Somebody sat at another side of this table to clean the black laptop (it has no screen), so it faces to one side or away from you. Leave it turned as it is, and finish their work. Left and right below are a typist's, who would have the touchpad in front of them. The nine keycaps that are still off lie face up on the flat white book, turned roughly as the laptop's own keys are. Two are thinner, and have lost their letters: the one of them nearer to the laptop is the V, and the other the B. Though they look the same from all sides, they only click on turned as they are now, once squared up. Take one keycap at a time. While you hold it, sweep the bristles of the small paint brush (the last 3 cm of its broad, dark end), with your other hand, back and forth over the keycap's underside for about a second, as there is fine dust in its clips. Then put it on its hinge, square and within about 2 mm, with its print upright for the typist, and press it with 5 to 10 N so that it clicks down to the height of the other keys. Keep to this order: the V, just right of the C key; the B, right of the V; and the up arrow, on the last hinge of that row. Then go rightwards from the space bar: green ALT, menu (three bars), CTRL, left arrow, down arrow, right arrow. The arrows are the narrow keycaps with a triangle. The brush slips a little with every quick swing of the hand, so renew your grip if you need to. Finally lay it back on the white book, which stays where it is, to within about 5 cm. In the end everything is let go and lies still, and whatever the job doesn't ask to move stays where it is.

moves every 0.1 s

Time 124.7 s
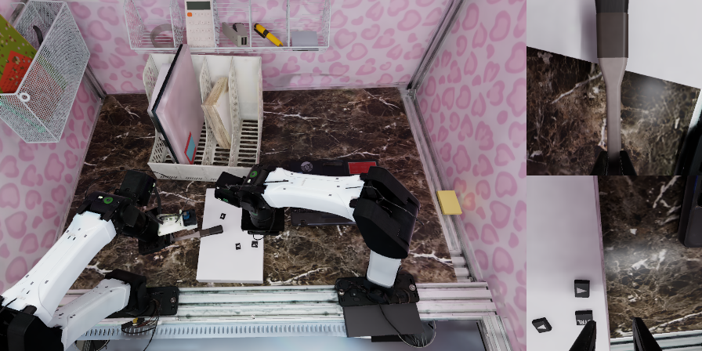C560 R495699322504600499600496496029 L435699316528596505524498403009

R481499486500504503500
R483499486500503503500
R485497488500503504500
R487495491500502504500
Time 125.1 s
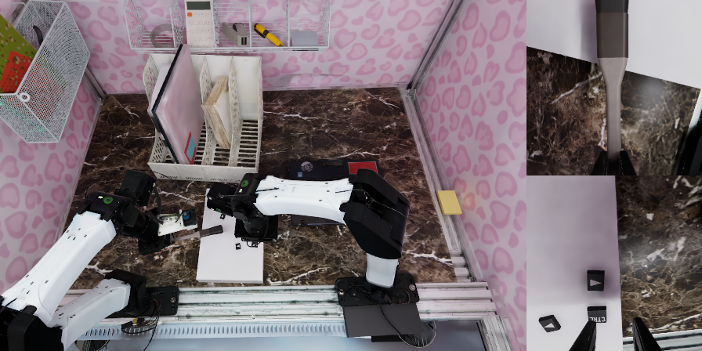C560 R492702318504600499600496494029 L435699316528596505524498403009

R489496493500502503500
R491498494500501503500
R491499493
R492500493500501503500
